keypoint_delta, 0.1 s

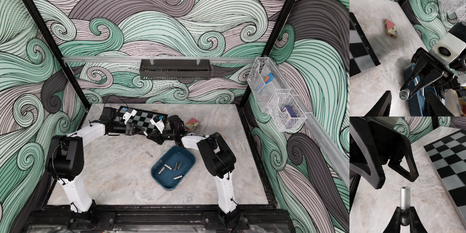R -138 776 519, -93 33 14, 28 43 86, 13. L -177 742 536, 93 35 15, 37 -73 -57, 49. Camera 909, 0 76 65, 100 -1 0

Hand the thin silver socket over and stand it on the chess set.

R501499500503505512496494489 L504510498501496492499506494
